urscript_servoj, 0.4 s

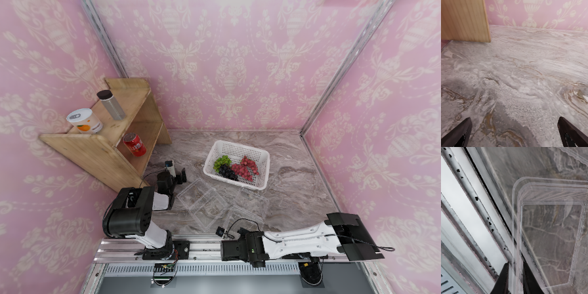R joints 93 93 54 -45 15 27, 30 -16 40, 26 12 -96, 88 -43 18, 16. L joints 4 95 18 52 1 -1, 374 326 58, 92 4 -40, 5 -100 3, 95. Camera -53 66 798, 63 0 -77, 0 -100 0
servoj([1.6255, 1.6151, 0.9484, -0.7863, 0.2679, 0.4626]) # right
rq_move(211) # right
servoj([0.0618, 1.6606, 0.3180, 0.9157, 0.0193, -0.0240]) # left
rq_move(0) # left

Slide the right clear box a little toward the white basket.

servoj([1.6255, 1.6151, 0.9451, -0.7853, 0.2679, 0.4626]) # right
rq_move(244) # right
